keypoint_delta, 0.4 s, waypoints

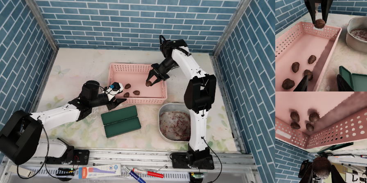R 84 716 502, -57 79 -23, 63 24 -73, 30. L -60 735 427, 81 40 43, 43 9 -90, 47. Camera 877, 2 85 53, 100 -2 0

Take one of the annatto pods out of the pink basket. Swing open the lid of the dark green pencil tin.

R448497495497494495477487504 L504519513515420531497402528
